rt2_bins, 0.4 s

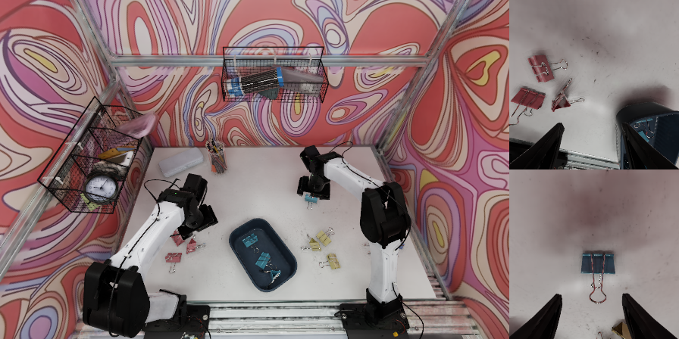R 412 -166 66, 15 -2 -99, -23 -97 -1, 71. L 251 244 122, 19 -4 -98, 45 -88 13, 69. Camera -124 63 884, 64 0 -77, -1 -100 0

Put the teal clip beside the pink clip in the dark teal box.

0 130 127 120 128 129 126 60 128 128 128 128 128 128 68
